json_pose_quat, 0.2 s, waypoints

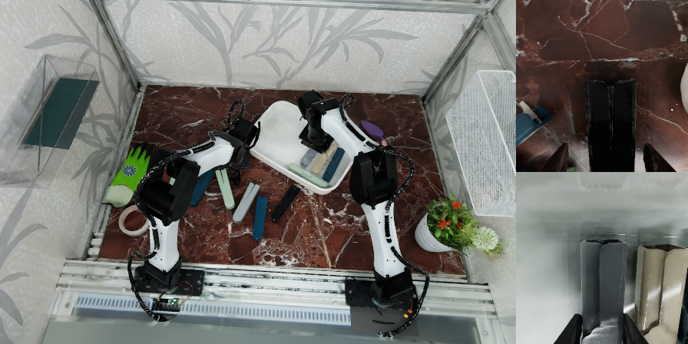R 467 -125 37, 16 -10 -98, -52 -85 0, 30. L 398 154 27, 37 9 -92, 13 -99 -5, 60. Camera -134 45 950, 47 2 -88, 6 -100 1
{"right": {"position": [0.467, -0.125, 0.037], "rotation": [0.026, 0.958, -0.270, 0.092], "gripper": 0.030}, "left": {"position": [0.398, 0.154, 0.027], "rotation": [0.036, -0.979, -0.059, -0.192], "gripper": 0.060}}

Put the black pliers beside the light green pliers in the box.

{"right": {"position": [0.462, -0.132, 0.035], "rotation": [0.028, 0.958, -0.268, 0.094], "gripper": 0.019}, "left": {"position": [0.405, 0.154, 0.021], "rotation": [0.026, -0.975, -0.062, -0.214]}}
